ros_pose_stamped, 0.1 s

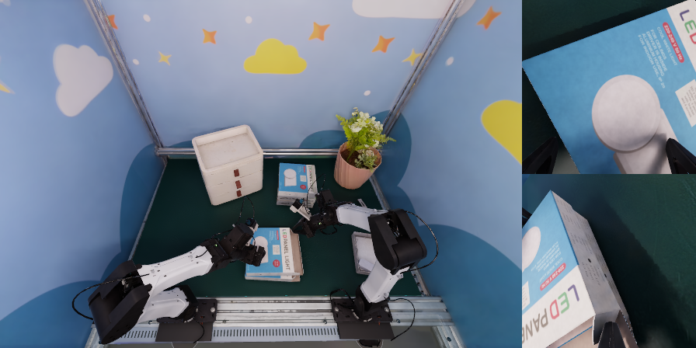R 279 -91 60, -4 78 -63, 75 -40 -53, 0. L 194 79 74, 38 -45 -81, -45 -85 27, 92. Camera -127 59 897, 65 -1 -76, 0 -100 1
right_pose: {position: {x: 0.2792, y: -0.0909, z: 0.0599}, orientation: {x: -0.820, y: -0.378, z: -0.161, w: 0.399}}
right_gripper: {position: 0.0000}
left_pose: {position: {x: 0.1941, y: 0.0789, z: 0.0742}, orientation: {x: 0.931, y: -0.192, z: 0.243, w: 0.194}}
left_gripper: {position: 0.0920}

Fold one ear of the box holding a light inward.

right_pose: {position: {x: 0.2741, y: -0.0900, z: 0.0656}, orientation: {x: -0.816, y: -0.383, z: -0.177, w: 0.396}}
left_pose: {position: {x: 0.1818, y: 0.0972, z: 0.0540}, orientation: {x: 0.943, y: -0.198, z: 0.213, w: 0.161}}
left_gripper: {position: 0.0928}
